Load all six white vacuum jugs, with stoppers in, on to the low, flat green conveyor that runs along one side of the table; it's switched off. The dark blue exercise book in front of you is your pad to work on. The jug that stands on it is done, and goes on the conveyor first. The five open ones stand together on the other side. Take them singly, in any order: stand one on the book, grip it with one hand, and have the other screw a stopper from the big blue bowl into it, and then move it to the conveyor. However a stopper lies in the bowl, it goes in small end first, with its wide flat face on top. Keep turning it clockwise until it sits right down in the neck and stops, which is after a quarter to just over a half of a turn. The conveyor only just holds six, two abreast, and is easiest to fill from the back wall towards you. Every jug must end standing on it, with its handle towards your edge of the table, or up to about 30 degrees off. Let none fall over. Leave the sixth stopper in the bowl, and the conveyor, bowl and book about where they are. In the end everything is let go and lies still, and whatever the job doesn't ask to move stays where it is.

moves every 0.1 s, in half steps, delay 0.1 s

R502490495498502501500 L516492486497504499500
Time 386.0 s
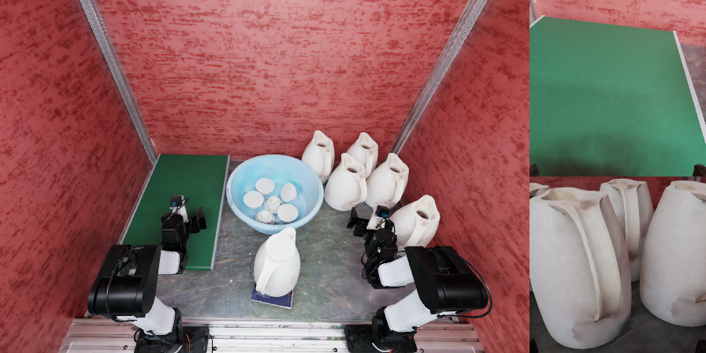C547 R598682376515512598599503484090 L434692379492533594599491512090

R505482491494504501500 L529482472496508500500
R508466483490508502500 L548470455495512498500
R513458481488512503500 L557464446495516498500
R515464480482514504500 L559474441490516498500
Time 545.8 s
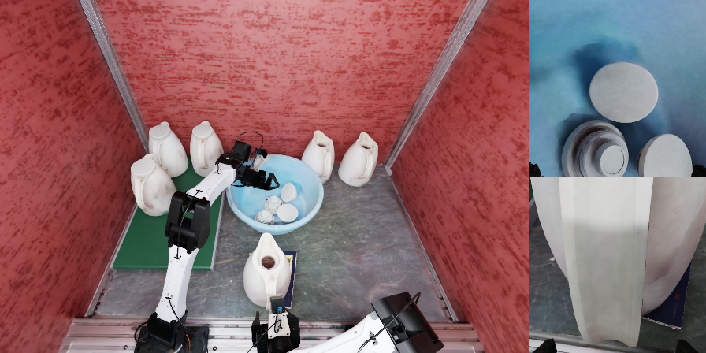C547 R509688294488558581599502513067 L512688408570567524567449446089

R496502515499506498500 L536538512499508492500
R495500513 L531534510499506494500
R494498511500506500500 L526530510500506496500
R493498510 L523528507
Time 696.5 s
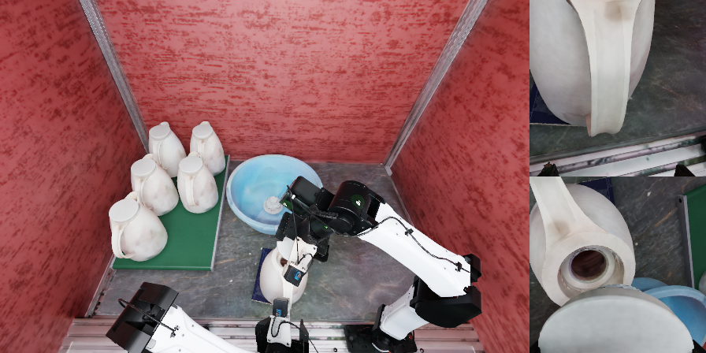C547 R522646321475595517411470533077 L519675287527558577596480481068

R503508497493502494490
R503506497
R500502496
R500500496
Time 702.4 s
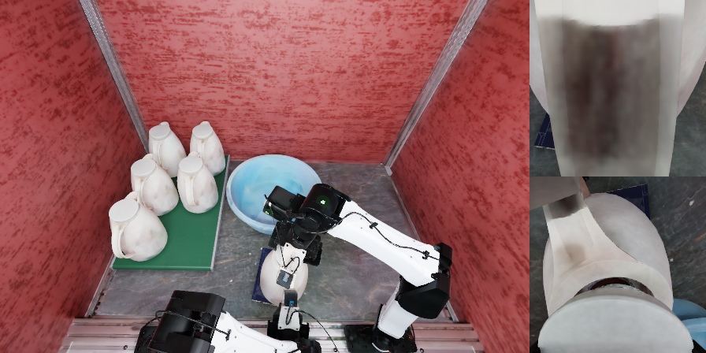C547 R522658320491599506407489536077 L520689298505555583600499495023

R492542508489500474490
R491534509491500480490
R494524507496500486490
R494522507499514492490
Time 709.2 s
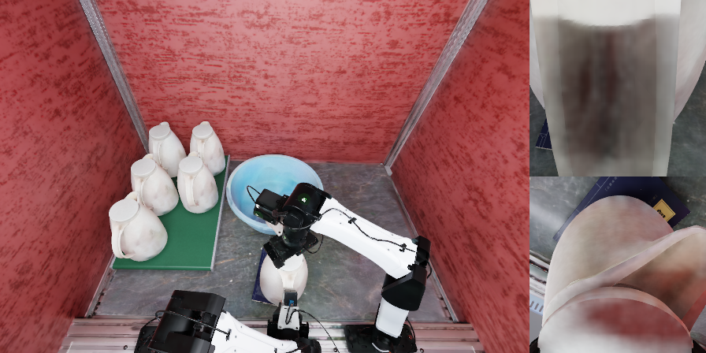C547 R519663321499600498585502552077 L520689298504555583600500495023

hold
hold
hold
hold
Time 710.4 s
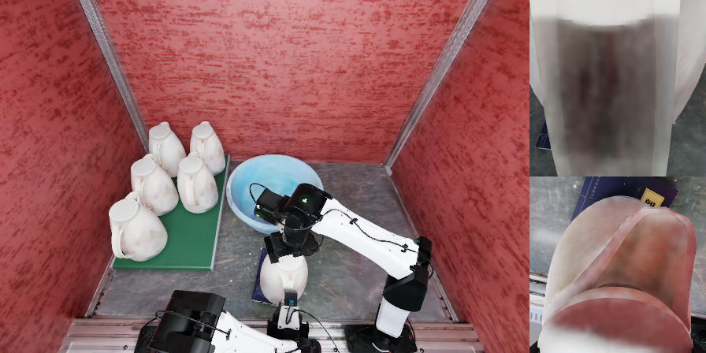C547 R520663322498600499597503525077 L520689298504555583600500495023

R498500501498522501490
R498500501498522501490
R497500499498520501490
R497500499498518501490
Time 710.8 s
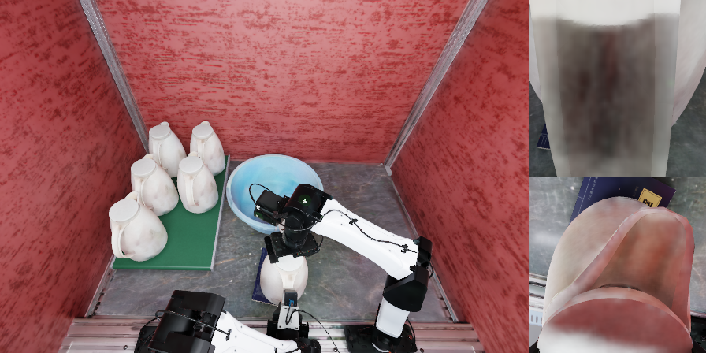C547 R520663322498600499597502522077 L520689298504555583600501495023

R497500499499514503490
R496500500499512503490
R496500500499508503490
R494500501499506503490
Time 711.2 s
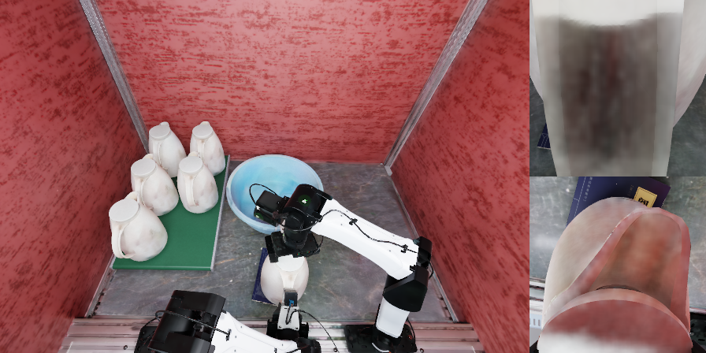C547 R520663322499600499598501518077 L519689298504556583600501495023

R494500501
R494498501
R494498501
R494498501
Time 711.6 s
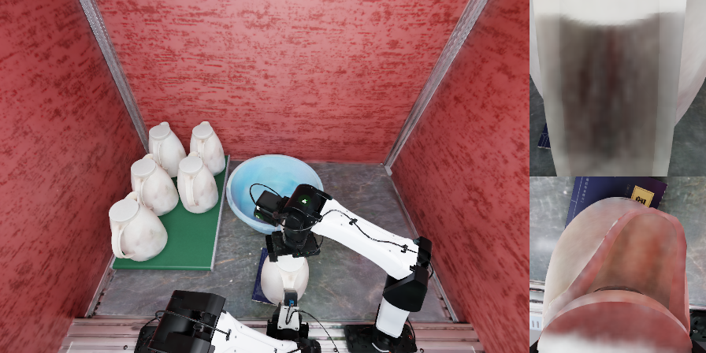C547 R520663322499600500599501514077 L519689298504556583600501495023

R494498501499494503490
R494498501499492503490
R494498501499492503490
R493498499499506503490
R493498499497518503490
R494498501497532503490
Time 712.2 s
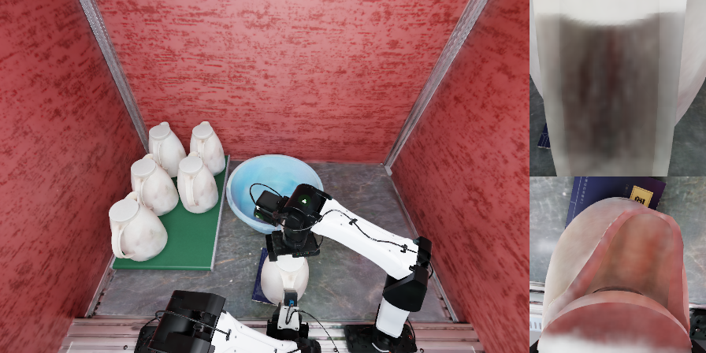C547 R520663322499600500599501512077 L519689298504556583600501495023

R496498500498542505490
R495498498498536505490
R495498498499524503490
R495498498499520503490
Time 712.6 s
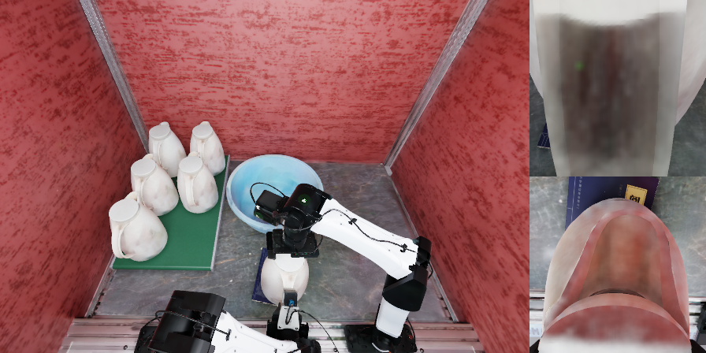C547 R520663322499600500600501501077 L519689298504556583600501495023

R495498498499516503490
R495498498499514503490
R495498498499514503490
R495498498500512504490
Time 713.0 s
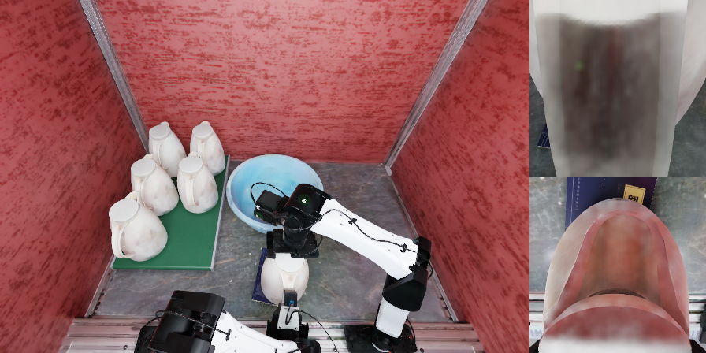C547 R520663322499600500600501499077 L519689298504556583600501495023

R495498498499512503490
R495498498499512503490
R495498498499512503490
R495498498499510503490
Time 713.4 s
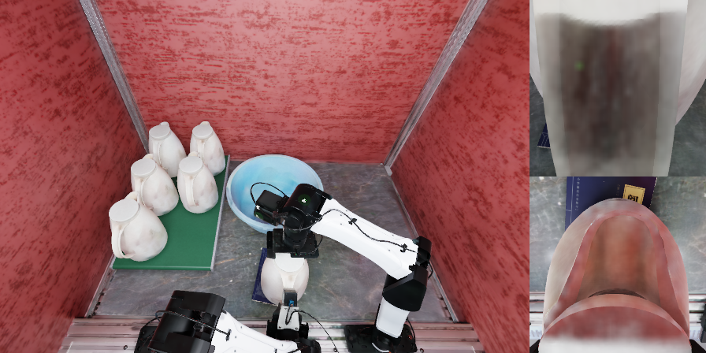C547 R520663322499600500600501498077 L519689298504556583600501495023

R495498498499510503490
R495498498499510503490
R497500499499504503490
R500500500500500500490
R499500498500500500514
R499500498500500500514
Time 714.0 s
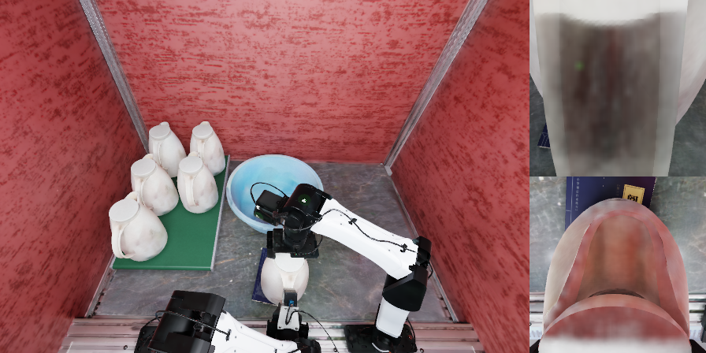C547 R520663322499600500600501497077 L519689298504556583600501495023

R499500498500500500513
R511498500502488495500
R513496499502482495500
R513496499502482495500
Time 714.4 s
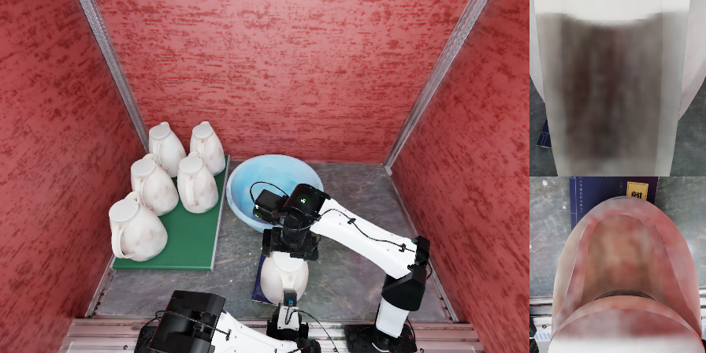C547 R519663322496600499599504489089 L519689298504556583600500496023

R513496499502482495500
R513494499503484497500
R513492499504486498500
R511490500503490501500
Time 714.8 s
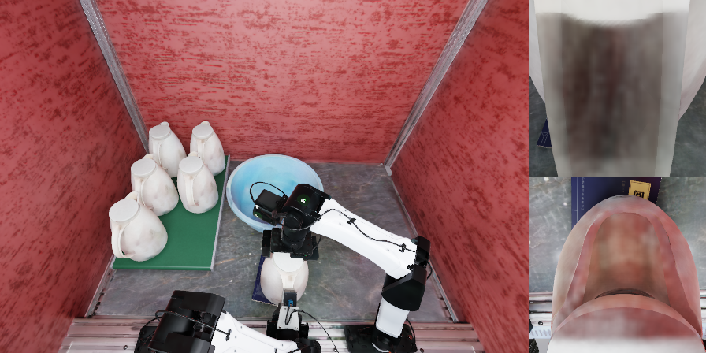C547 R519663322496600498600504495089 L519689298504556583600500495023

R511492500
R511492500
R511492500
R511492500
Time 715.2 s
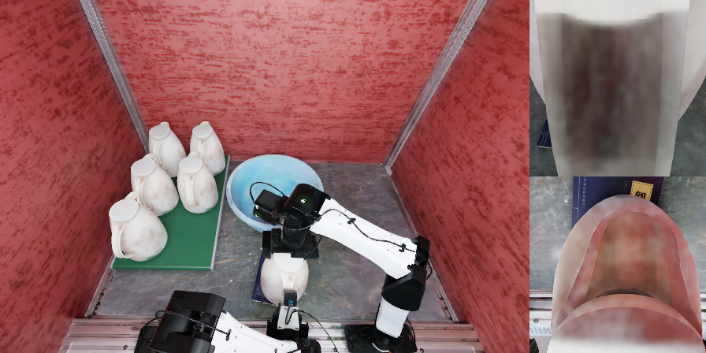C547 R519664322496600498600504497089 L519689298504556583600500495023

R509490500
R509492500
R509496500
R506500499
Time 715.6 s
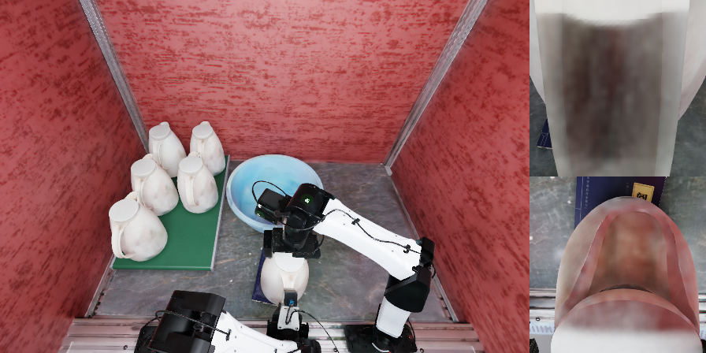C547 R519662322494600499600506498089 L520689298504556583600501495023

R506502499
R506502499
R506504499
R506502499
R506502499
R505502498
R504502498
R504502498
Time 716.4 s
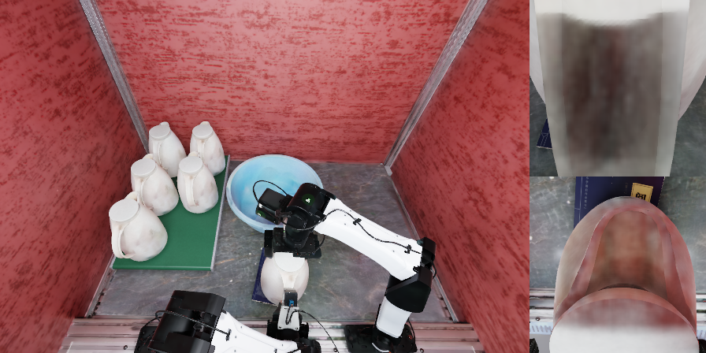C547 R519662322495600499600505498089 L520689298504556583600501495023

hold
hold
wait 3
R501502497
R502502495499500498500
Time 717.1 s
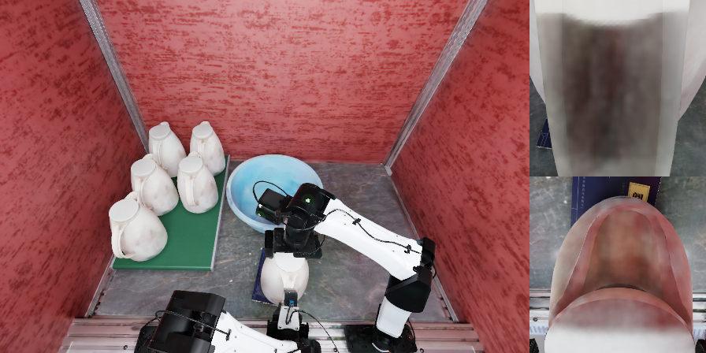C547 R520662322496600499600504498089 L520689298504556583600501495023

R502502495
R501498493
R500498496
R500498496
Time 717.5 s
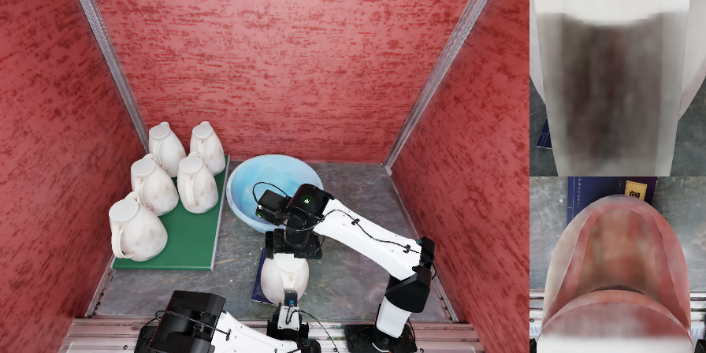C547 R521663321497600498600503497089 L520689298504556583600501495023

R499496498
R499496498
R499494498
R499494498
R499496498501502502468
R499498498500500500468
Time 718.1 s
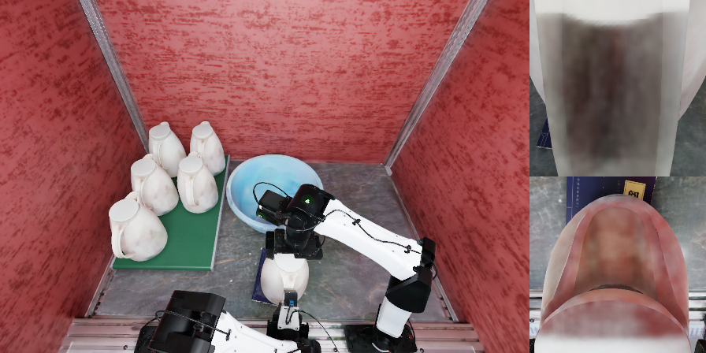C547 R521663321496600499600504497077 L520689298504555583600501495023

R500500500500500500482
R500500500500500500482
R500500500500500500482
R500500500500514500490
R500500500498528501490
R500500500498540501490
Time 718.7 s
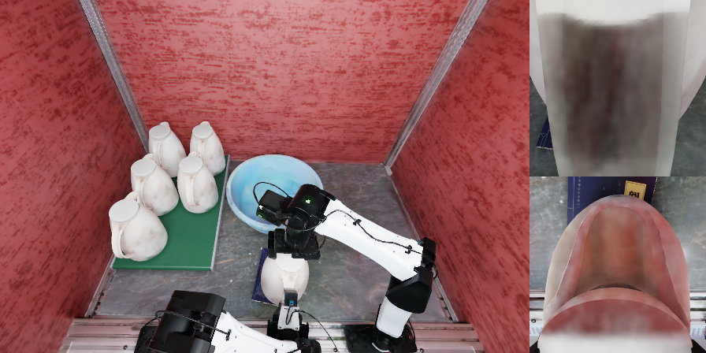C547 R521663321497600499600503496077 L520689298504555583600501495023

R500500500496554502490
R497500497496550502490
R494500501495546504490
R490500502496540506490 L497498503
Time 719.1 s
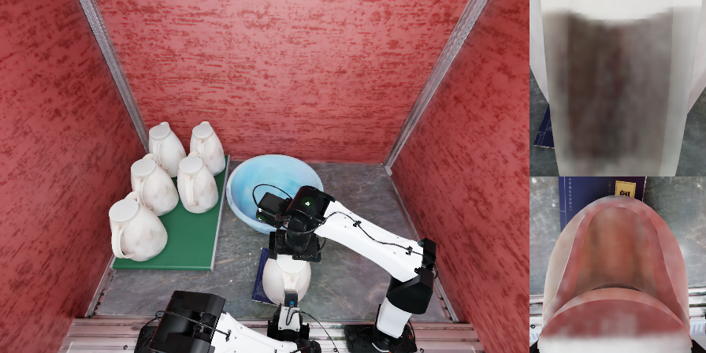C547 R522663321499600501600501491077 L520689298505556583600500494024

R490500502496540506490 L497498503
R490500502494538507490 L497498503
R490500502494538507490 L497498503
R490500502496536506490 L497498503
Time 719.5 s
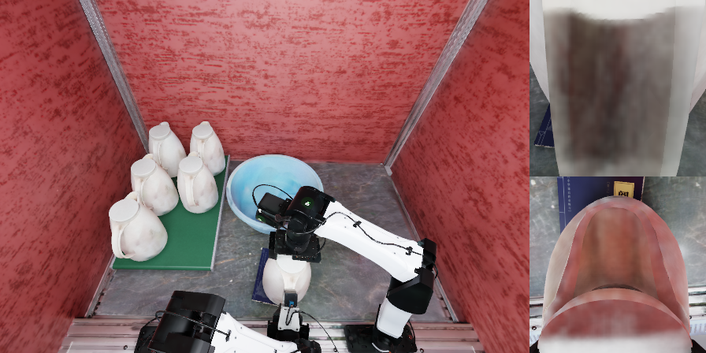C547 R522663321499600501599501489077 L520689298505556583600499495024

R490500502496534506490 L497498503
R490500502496530506490 L497498503
R489500500496520506490 L497498503
R489500500498508505490 L497498503
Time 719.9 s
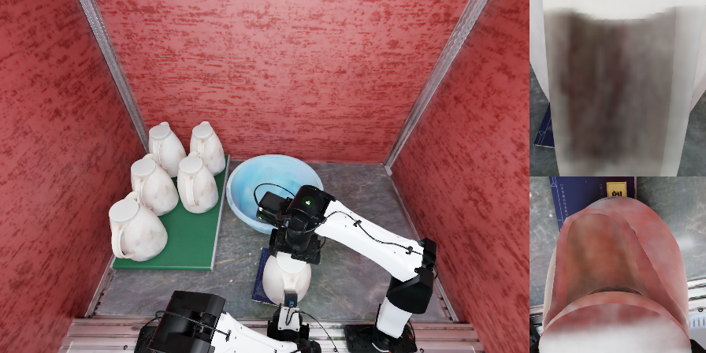C547 R522663321498600500597501475077 L520689298505556583600499495024

R489500500 L497498503
R489500500 L497498503
R496500500499504503490
R499500498500508500490
R499500498500508500514
R500500500500508500514
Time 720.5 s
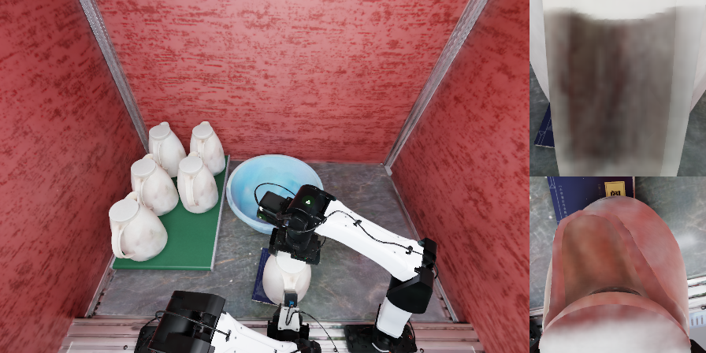C547 R522663321498600500596502471078 L520689298505556583600499495024

R500500500500502500512
R512504503503486492500
R515504504505476491500 L497500499
R518504505507472490500
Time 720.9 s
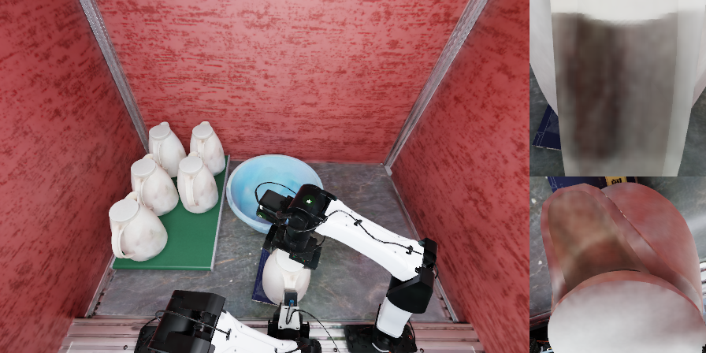C547 R520662320493600497591505459089 L520689298505556583600499495023

R516494506511472495500 L496498495501500502540
R516482506513474501500 L496494491501500502540
R513454505519478513500 L496494491501500502537
R512424503527480525500 L497492493503502501507
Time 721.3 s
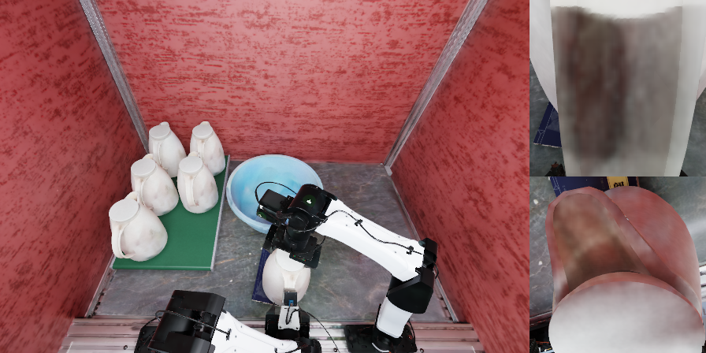C547 R520661321492600499592507462089 L520689298504557582600499496064

R512426503526480524500 L500490496
R528432518523488518500 L501480478
R540446535520496511500 L500468461
R560466552515506504500 L499474444503508497500
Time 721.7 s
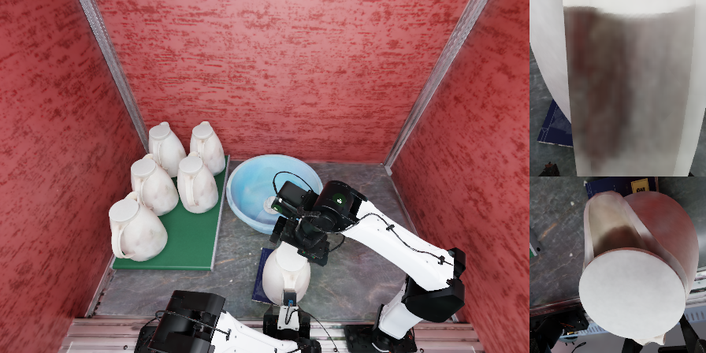C547 R522650323478597509589524460089 L520688296504557582600499496067

R573476555513512501500 L494490437503514497500
R575482550512512497500 L486504443503516497500
R577488545511512495500 L477524449501520493500
R581496545509512491500 L474540450500524485500
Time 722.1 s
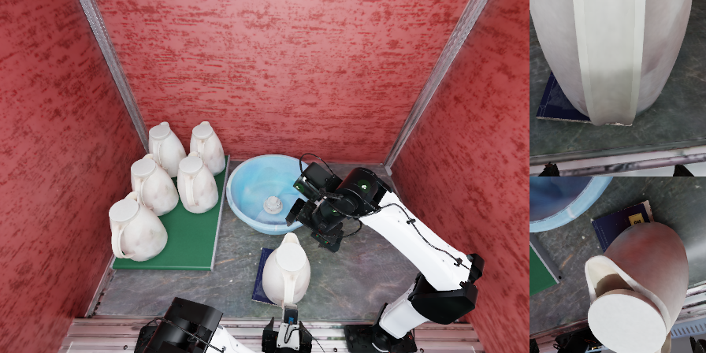C547 R532645333476596517579529447089 L519689286511557581599499487067

R580502543507512490500 L477544453497526479500
R579500546507512490500 L493516459491524475500
R579498546507512490500 L504490470489520474500
R576498543507512490500 L507474477488518477500
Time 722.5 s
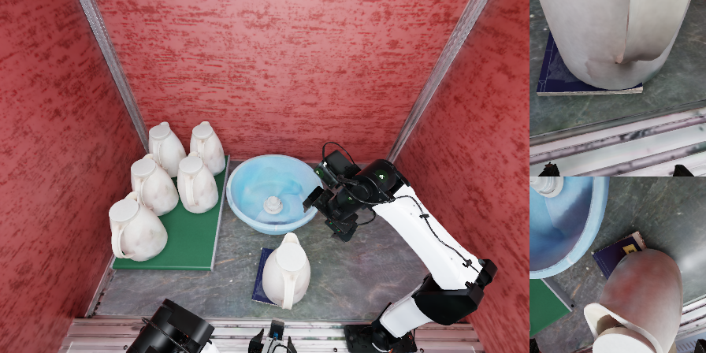C547 R544645342479595521568530433089 L513696281524559577597493475067

R576496543508510492500 L509448491488512483500
R575494541509510491500 L512428501488508492500
R574494544509510491500 L513414510488504497500
R570492543509510491500 L513402520489500500500
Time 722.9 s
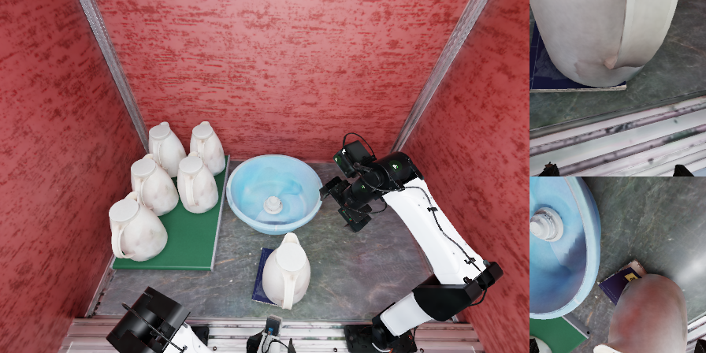C547 R556645350483595525555530422089 L515688280531563571595484474067

R568492544509510491500 L509402529488498503500
R563492544509508491500 L501408532490500507500
R549498535508502492500 L503422536490500507500
R532502527505496491500 L505438535490502507500
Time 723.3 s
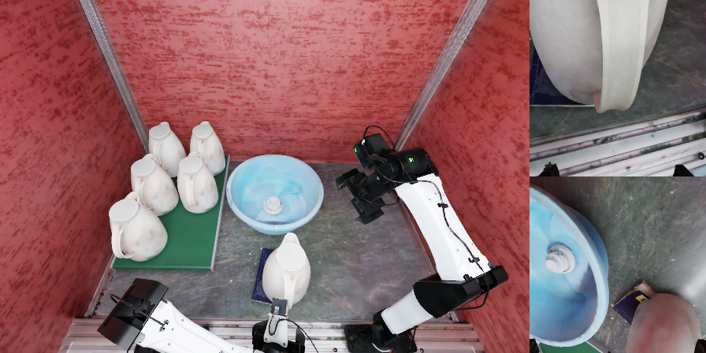C547 R566643356487594530542533416089 L518675285528569567596481479067

R520504520504490489500 L508452532491504504500
R514504516504488489500 L509460525491504504500
R513504514504488489500 L510462517494506501500
R514502511502488490500 L510462513495504498500
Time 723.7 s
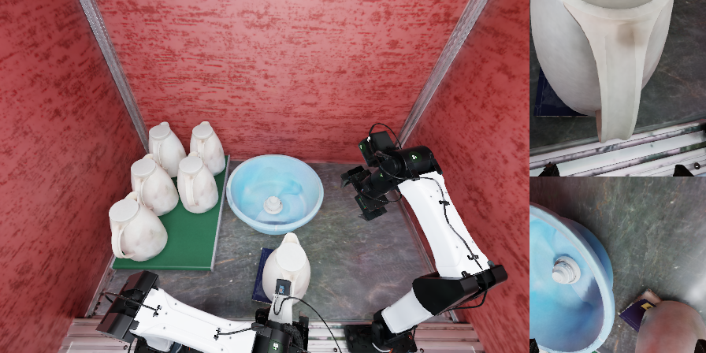C547 R568643358487594531540534415089 L519671291525574563597483481067

R511504510502486490500 L508468512497504497500
R510504507502486490500 L506468513
R506504504502484490500 L506468513496502495500
R506504504502484490500 L508466514498502495500
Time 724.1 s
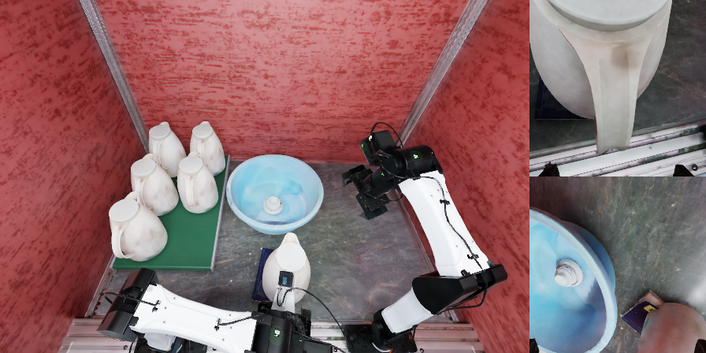C547 R569643358487594532539534414089 L519670293523576561597485481067

R506504504501484488500 L508466512497502493500
R506504504502484490500 L505470506499502494500
R504504505500488491500 L505472502501502493500
R503504503499490494500 L506472499501502493500
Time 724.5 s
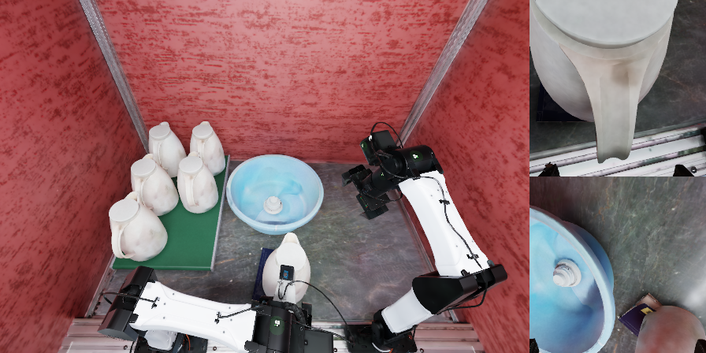C547 R569643359489594532543534416089 L520669295523577559597485482067

R503504501500494496500 L506474499501502493500
L504476500503502492500
L504476500503502492500
L503478501503502492500
